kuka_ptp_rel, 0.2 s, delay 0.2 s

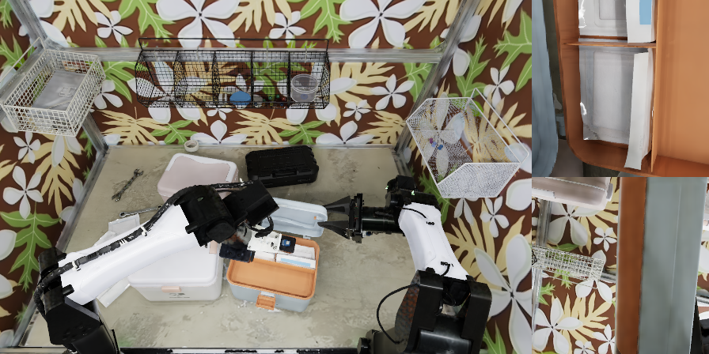R joints -14 84 64 -65 -76 83, 286 -198 238, 23 94 -25, -96 18 -20, 40. L joints -60 102 105 -73 -9 45, 224 -22 225, 29 -20 -94, -92 21 -33, 45. Camera -106 -59 876, 63 0 -78, 0 -100 0

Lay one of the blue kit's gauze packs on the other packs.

R: PTP_REL {A1 -0.01, A2 0.04, A3 0.08, A4 0.03, A5 0.05, A6 0.06}
R: GRIP(39.5)
L: PTP_REL {A1 0.07, A2 0.10, A3 0.11, A4 -0.13, A5 0.11, A6 0.02}
